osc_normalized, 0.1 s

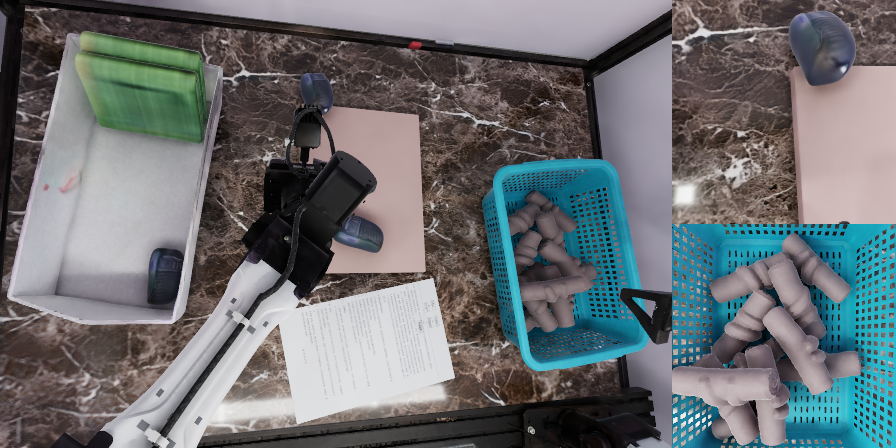R 261 -370 240, 41 5 -91, 11 -99 0, 96. L 461 125 112, 68 -5 -73, -4 -100 4, 43. Camera 289 202 702, 13 -22 -97, -2 -98 22

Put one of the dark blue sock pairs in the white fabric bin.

[0.000, 0.000, 0.000, 0.000, 0.000, 0.000, -1.00, 0.057, -0.031, -0.012, -0.007, -0.035, 0.015, -0.73]
